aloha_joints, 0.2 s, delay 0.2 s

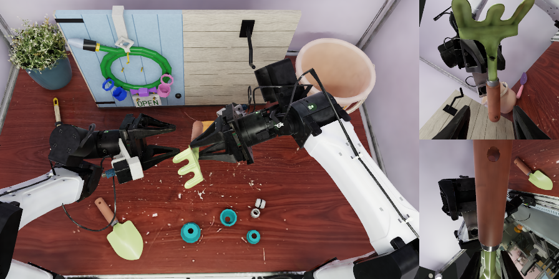R joints 24 90 88 -58 -63 68, 246 -25 306, -19 89 -41, -52 -44 -73, 21. L joints -21 93 39 76 68 38, 278 33 276, 0 -99 14, -53 -12 -84, 51. Camera -7 -7 861, 44 -6 -90, -2 -100 5
[-0.375, 1.621, 0.680, 1.325, 1.186, 0.665, 0.58, 0.428, 1.565, 1.528, -1.021, -1.107, 1.178, 0.24]

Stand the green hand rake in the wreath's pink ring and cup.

[-0.402, 1.622, 0.691, 1.290, 1.160, 0.681, 0.58, 0.428, 1.571, 1.532, -1.024, -1.098, 1.181, 0.00]
